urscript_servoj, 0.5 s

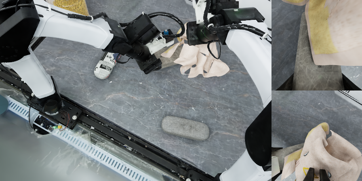R joints 32 106 92 -43 -2 -2, 397 -35 184, 45 34 -83, 60 -80 0, 9. L joints -38 93 52 -14 -1 0, 313 62 79, 45 -35 -82, -61 -79 0, 69. Camera -91 -71 713, 38 19 -91, 47 -88 1
servoj([0.5645, 1.8459, 1.6088, -0.7432, -0.0432, -0.0426]) # right
rq_move(231) # right
servoj([-0.6682, 1.6199, 0.9061, -0.2527, -0.0088, -0.0029]) # left
rq_move(67) # left

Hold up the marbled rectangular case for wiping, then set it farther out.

servoj([0.5659, 1.8478, 1.6079, -0.7550, -0.0396, -0.0474]) # right
rq_move(255) # right
rq_move(179) # left
